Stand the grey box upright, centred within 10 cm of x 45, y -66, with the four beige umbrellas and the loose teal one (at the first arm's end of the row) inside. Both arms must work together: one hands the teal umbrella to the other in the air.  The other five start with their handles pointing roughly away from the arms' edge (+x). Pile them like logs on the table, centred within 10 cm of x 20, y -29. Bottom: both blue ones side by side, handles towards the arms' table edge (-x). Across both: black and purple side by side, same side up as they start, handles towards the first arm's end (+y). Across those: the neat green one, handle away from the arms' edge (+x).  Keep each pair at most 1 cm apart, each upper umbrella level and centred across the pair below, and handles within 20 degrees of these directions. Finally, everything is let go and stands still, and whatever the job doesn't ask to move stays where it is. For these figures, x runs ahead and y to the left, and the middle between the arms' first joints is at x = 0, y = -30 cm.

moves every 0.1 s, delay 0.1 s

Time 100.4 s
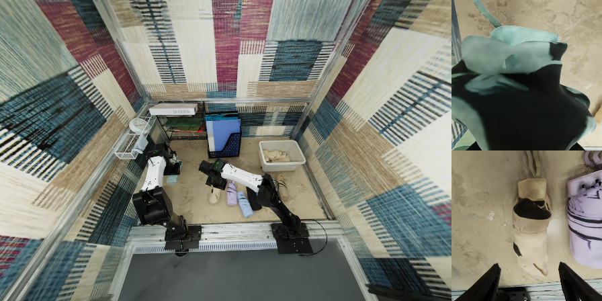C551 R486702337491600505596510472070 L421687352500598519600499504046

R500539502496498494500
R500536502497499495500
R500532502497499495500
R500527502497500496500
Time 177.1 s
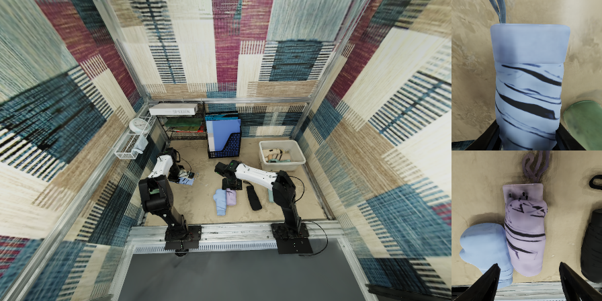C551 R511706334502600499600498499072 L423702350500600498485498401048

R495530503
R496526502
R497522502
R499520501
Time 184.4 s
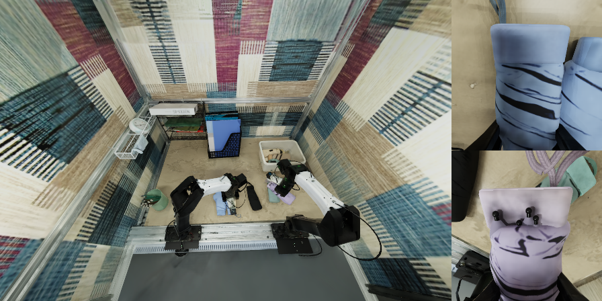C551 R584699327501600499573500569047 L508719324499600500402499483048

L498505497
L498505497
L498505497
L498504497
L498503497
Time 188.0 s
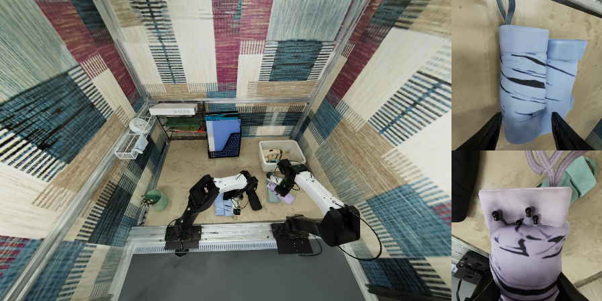C551 R584699327501600499573500569047 L505710323462592499409462484060

R487500498501496500490 L505468502502499476500
R474499496501492500490 L505470504500499475500
R462499494501488500490 L500472506500497478500
R459499494501489500490 L496474506500496481500
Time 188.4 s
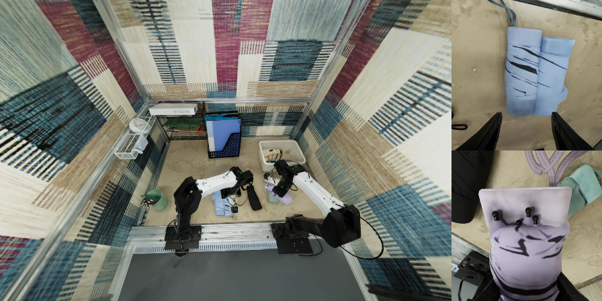C551 R579699326501600500567500574047 L504700323482598501403482481060

R460499496502491500490 L493477506501495485500
R459499498502491500490 L486478507501492489500
R457498500503491500490 L480477509502489492500
R455496502503491500490 L474476511502486493500
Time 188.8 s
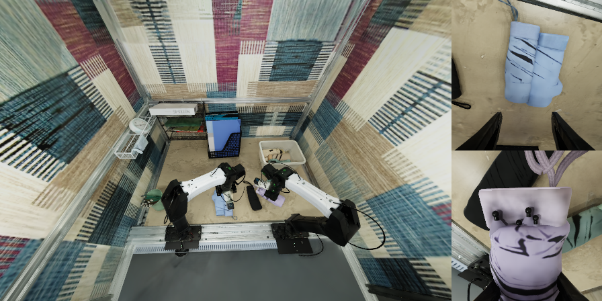C551 R566700321501600500555500584047 L500694325494600501403495474060

R468496505503495500490 L480482506501489495500
R468496504503495500490 L477482505501488497500
R465497502503493500490 L474481505501486497500
R456497500503490499490 L467478508501483497500
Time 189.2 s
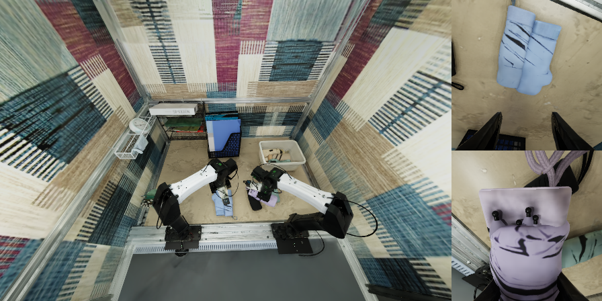C551 R555699320501600501546499589047 L492689328498600502407499464060

R466498502503493500490 L475481505501487497500
R466498503504493500490 L475483504501487498500
R464497501503492500490 L474484505501486498500
R455497500503489499490 L467482509502483497500
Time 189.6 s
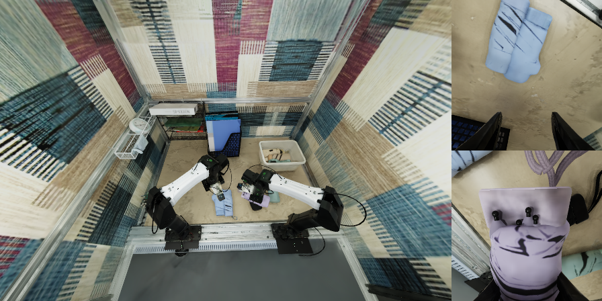C551 R544699318501600502536498593047 L483684331498600503413499451060

R465498500503492500490 L476484507502487497500
R466499500503492500490 L477486506502487497500
R465498499503491499490 L475489507502486497500
R455498499503488499490 L468489510502483497500
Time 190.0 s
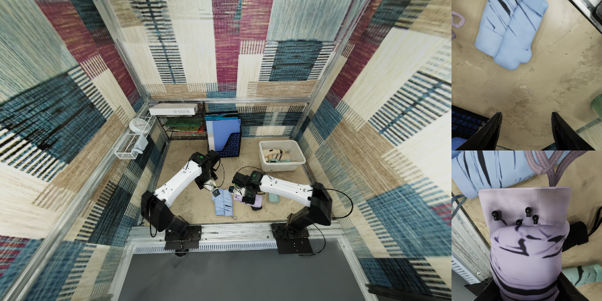C551 R532699317500600504526496597047 L473682333498600503421500439060

R466499499502491499490 L477490507503487497500
R468499499502491499490 L478492505502488498500
R466499498502489498490 L476495507502487498500
R456499497503486498490 L468496509501483498500
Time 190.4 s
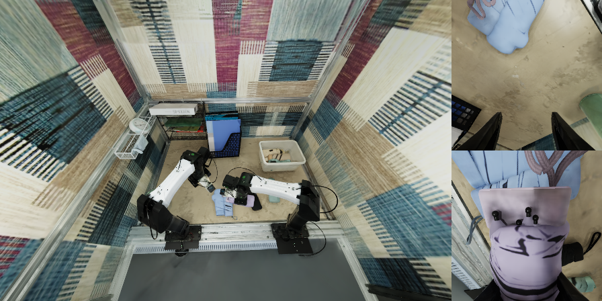C551 R521698316500600505516495599047 L464680336498600504431501428060

R467501497502488498490 L476496507502488498500
R471501497502489497490 L475495507502488498500
R472500498502489497490 L471495509503486497500
R469500499503489497490 L468495510503484497500
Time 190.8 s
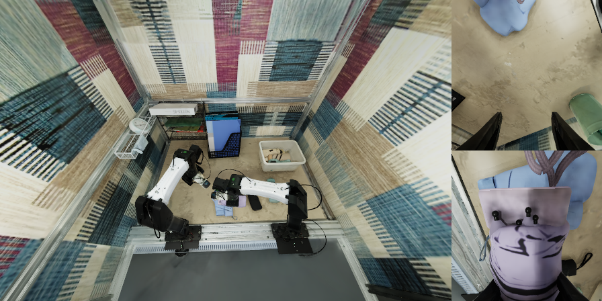C551 R509698314499600506505494600047 L454680338497600503443501418060

R473501497503490498490 L465495511503484498500
R483502497502492497490 L468495513503485498500
R489502500502494496490 L469495514503486498500
R493502501502495497490 L481495513504491498500
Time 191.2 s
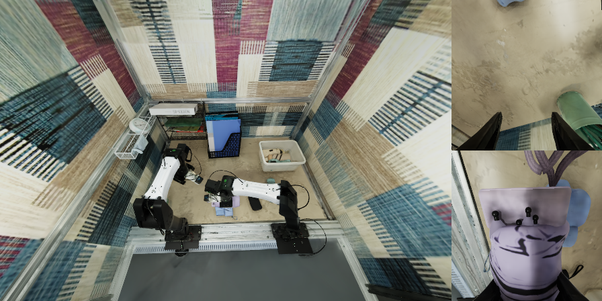C551 R501698312498600507497493600047 L441680340497600502460501408060

R496502502502496497490 L485494514504493498500
R499503501501497497490 L487493514505494498500
R498502502501498498490 L484493516505492498500
R497502502502498498490 L486494515504493499500
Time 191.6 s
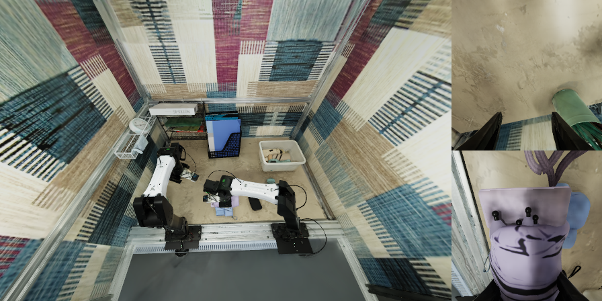C551 R500698312499600507495493600047 L435680341498600501469501405060

R497503502502498498490 L488494515504494499500
R498502501 L491494514505496499500
L491494512505495499500
L491493512505495499500
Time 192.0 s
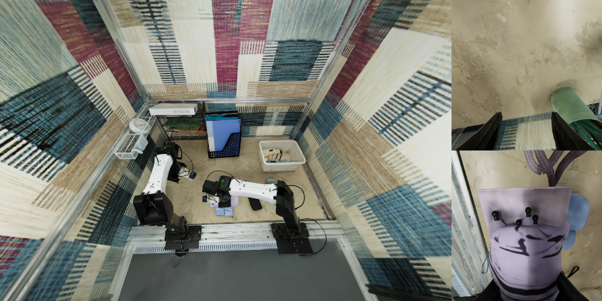C551 R499699313500600508493492599047 L431681342498600501475500403060

L491493513505495499500
L492494514505496499500
L495494512505497499500
L497494512504498499500
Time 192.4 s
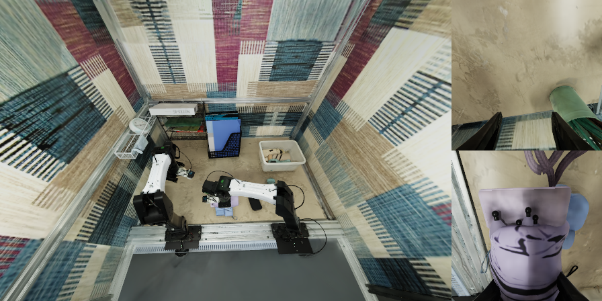C551 R500698313501600509493491599047 L429681343498600501478501402060

L498494511505499499500
L498494511505499499500
L498494510504498499500
L499494510504499499500
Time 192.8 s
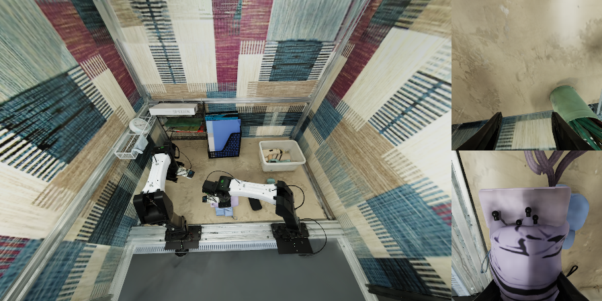C551 R500698313501600509493491599047 L429680343498600502479501402060

L499495509504499500500
L499497505
L500499503
hold
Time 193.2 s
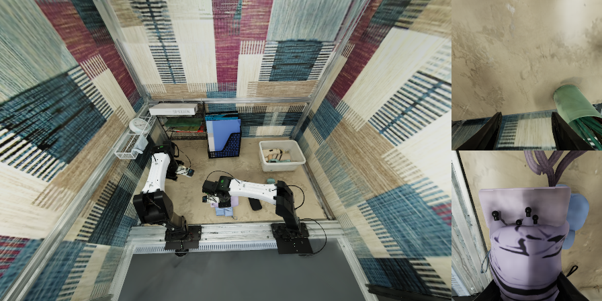C551 R500698313501600509493491599047 L428679345498600505479504402060

hold
hold
hold
hold
R498509500
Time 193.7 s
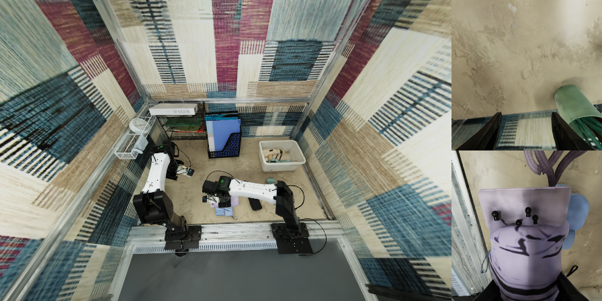C551 R500698313501600509493491599047 L428679346498600505480505402060

R496517499499502500490
R495525499
R497529498
R498528498500503500490
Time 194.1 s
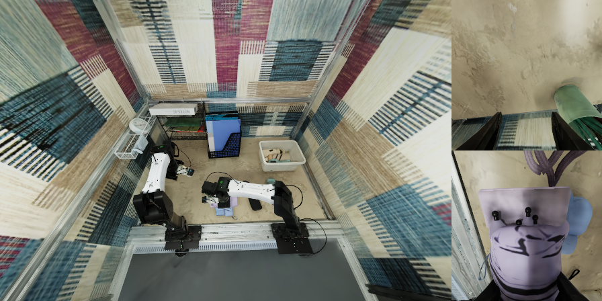C551 R499702313501600509493491599047 L428679346498600505480505402060

R497519498
R496515499
R497514500
R499515500
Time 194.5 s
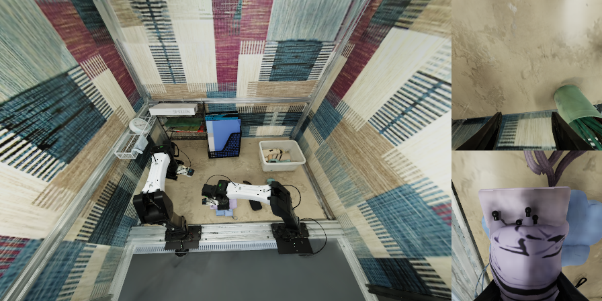C551 R498707312501600509494491599047 L428679346498600505480505402060

R501516500
R501515500
R501514500
R501513500
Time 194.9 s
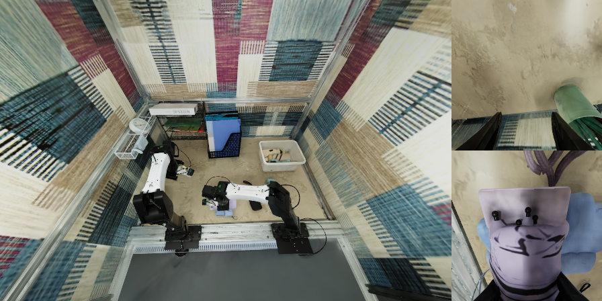C551 R497710312501600509494491599047 L428679346498600505480505402060

R501511499
R502509499
R502507499
R503506499
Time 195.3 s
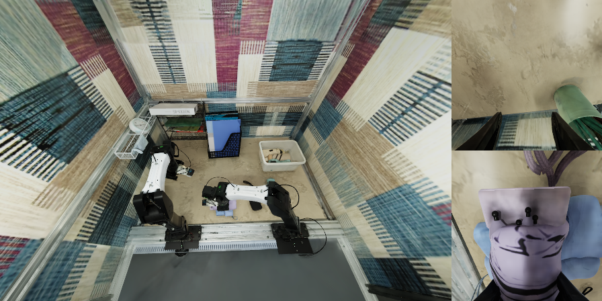C551 R497712312500600509494491599047 L428679346498600505480505402060

R503506499
R504506499
R503504499
R501502500
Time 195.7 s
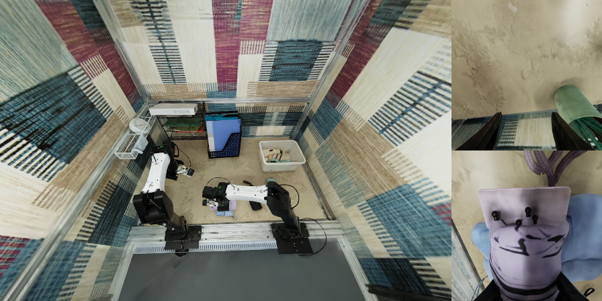C551 R497713312501600509495491599047 L428679346498600505480505402060

hold
hold
hold
R501501500499500500521
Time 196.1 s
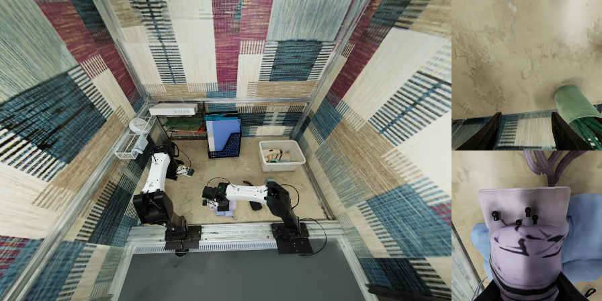C551 R498713312501600509496491600047 L428679346498600505480505402060

R501501500499500500521
R501501500500500500514
hold
hold
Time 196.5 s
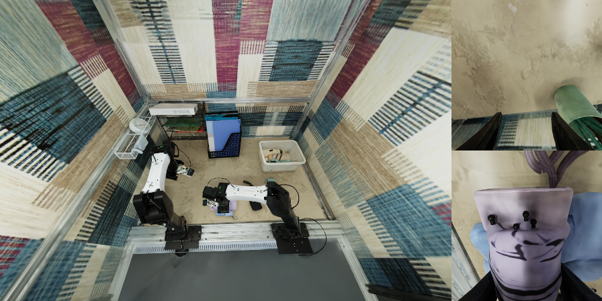C551 R498714312501600509496491600066 L428679346498600505480505402060

hold
R499492501
R500485500
R500474500
R498463501
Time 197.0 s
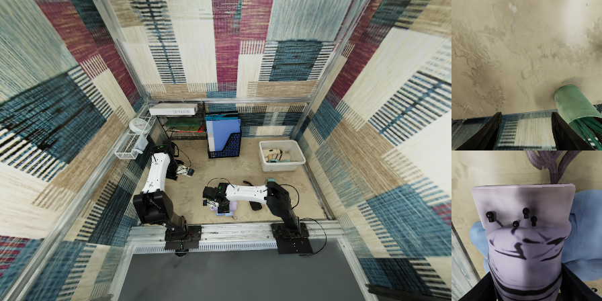C551 R498713312502600509496492600066 L428679346498600505480505402060

R498453501
R500448500
R505447499500501502500
R509445499500502502500
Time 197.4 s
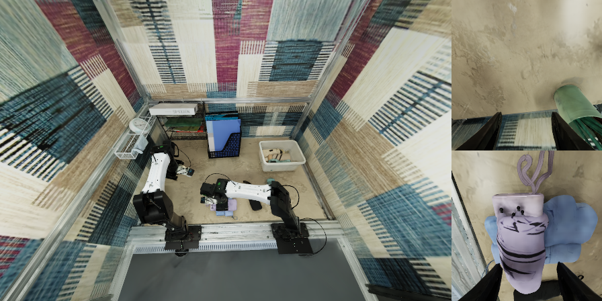C551 R496702313500600509496491599066 L428679346498600505480505402060

R516452500499507502500
R520457501499512503500
R527469503498518503500
R530477505497523503500
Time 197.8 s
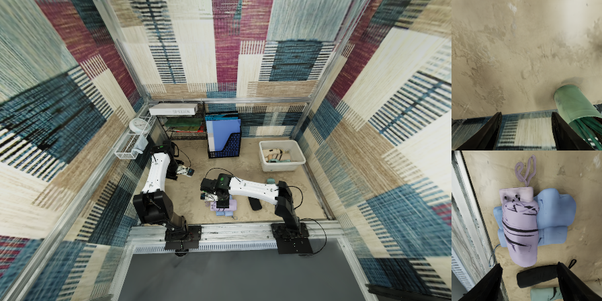C551 R498691313499600509502491600066 L428679346498600505480505402060

R533484506496526503500
R532488505495527502500
R530488505495528503500
R529488505495528503500
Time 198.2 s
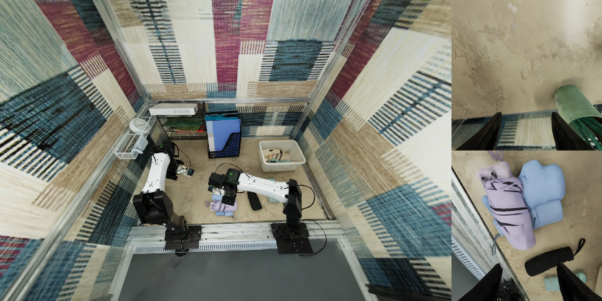C551 R508688316500600507526494596066 L428679346498600505480505402060

R530489504496529503500
R530490504496528503500
R531493504497528503500
R531496506497528503500
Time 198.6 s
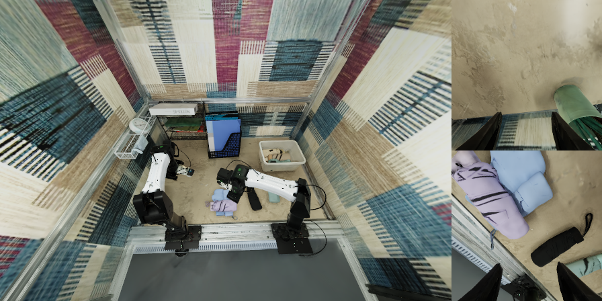C551 R518687318501600503552497585066 L428679346498600505480505402060

R532501507498529503500
R530503508499529503500
R530505508500528503500
R529505509501528503500
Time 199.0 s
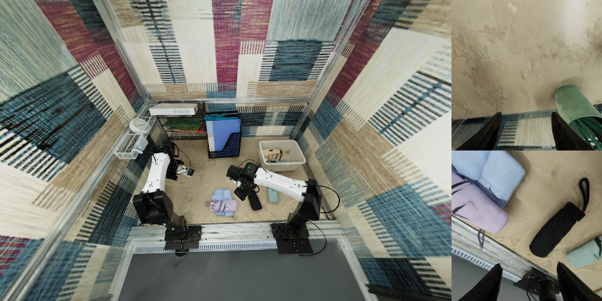C551 R529690320503600499574498567066 L428679346498600505480505402060

R527505509501526503500
R523504509501524503500
R518502508502520503500
R514501507502517503500
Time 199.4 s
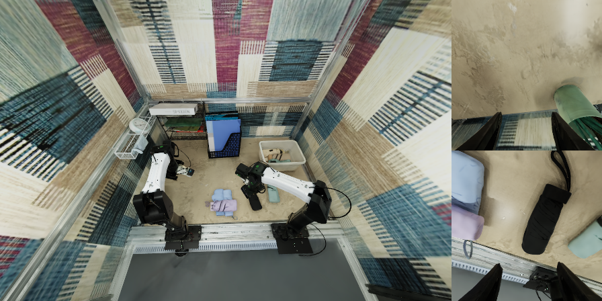C551 R539693323503600498589498546066 L428679346498600505480505402060

R512499505502513502500
R510498505502511502500
R509498504502509502500
R508498504501508502500
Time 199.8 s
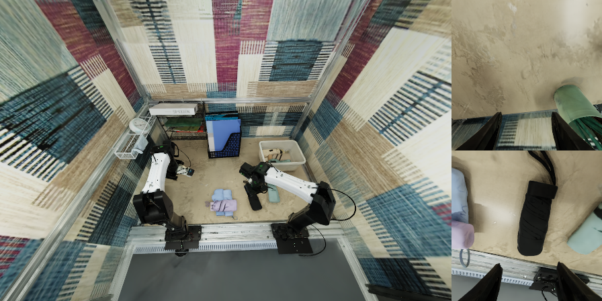C551 R543695324503600498594498533066 L428679346498600505480505402060

R506497503501506502500
R505497503501506502500
R506498502502506502500
R506497502502506502500
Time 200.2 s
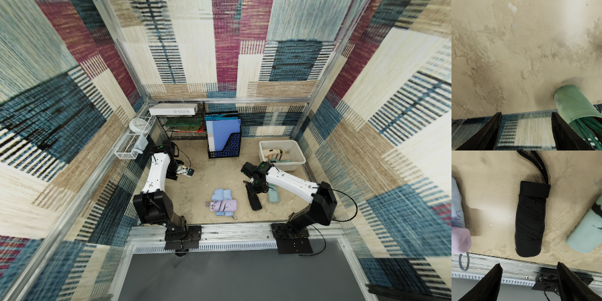C551 R545696325503600497596498528066 L428679346498600505480505402060

R504496502502504502500
R502495502502503502500
R501495501502502502500
R501495501
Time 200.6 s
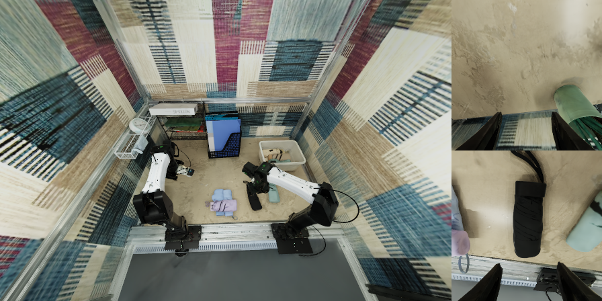C551 R546696325503600498597498524066 L428679346498600505480505402060

R501495501
R501496501
R501498501
hold
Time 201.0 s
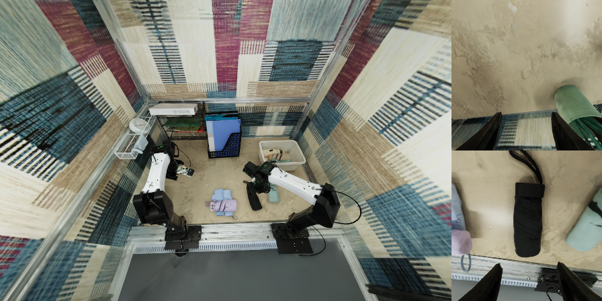C551 R547695325501600499597499523066 L428679346498600505480505402060

hold
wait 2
R500510500500500500506
R499520500500500500506
R499533501
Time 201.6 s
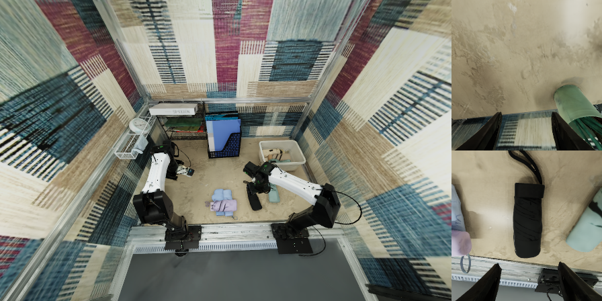C551 R547697325501600499597499523070 L428679346498600505480505402060

R497537503
R495529505
R493527507
R493526507
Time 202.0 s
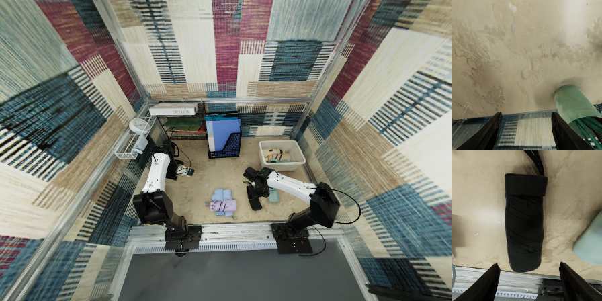C551 R548706324502600498597499523072 L428679346498600505480505402060

R495527505
R496523503
R496519504
R496516504
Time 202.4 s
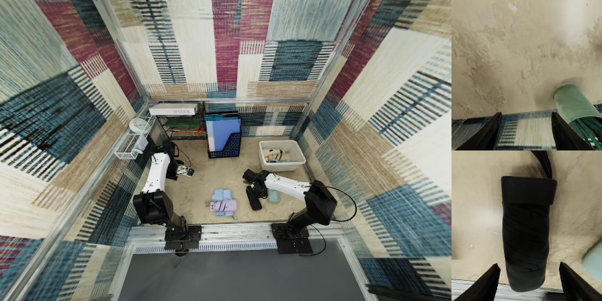C551 R547713325501600499597499523072 L428679346498600505480505402060

R498515502
R498515502
R499514501
R499514501
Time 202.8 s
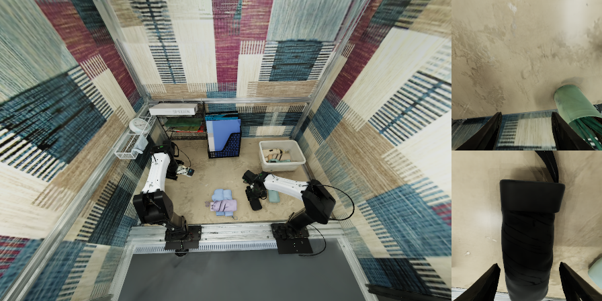C551 R547716325500600500597500523072 L428679346498600505480505402060

R500514500
R500511500
R500508500
R499506501
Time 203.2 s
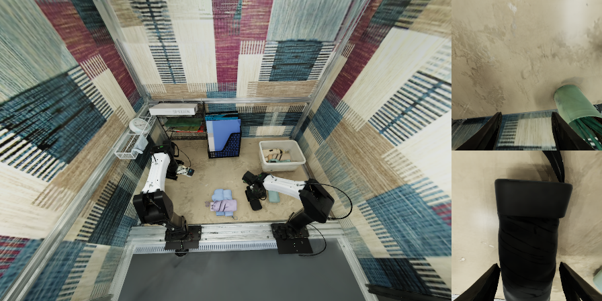C551 R547718325500600500597500523072 L428679346498600505480505402060

R500506500
R500504500
hold
hold
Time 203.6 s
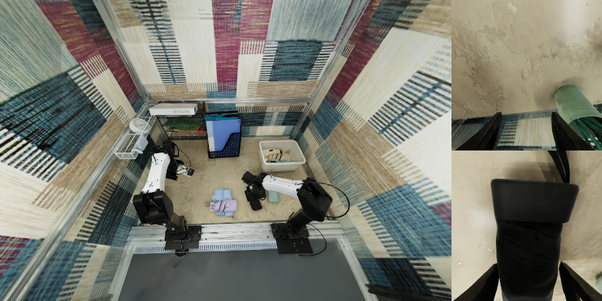C551 R547720325501600499597499523072 L428679346498600505480505402060

hold
R500500500499500500463
R500500500500500500463
R500499500500500500481
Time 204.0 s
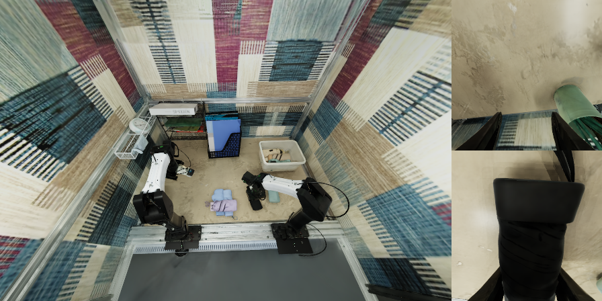C551 R547720325501600499597500523051 L428679346498600505480505402060

R500499500500500500488
R500499500500500500488
R500499500500500500488
R500492500
R500485500
R500471501
R498459501
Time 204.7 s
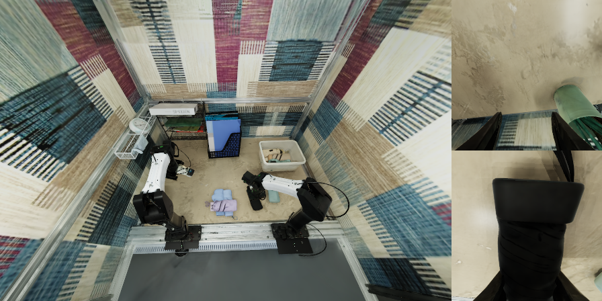C551 R547719325502600498597499522047 L428679346498600505480505402060

R495453501501497501490
R493451499501494501490
R488461497500488500490
R483470495500482499490
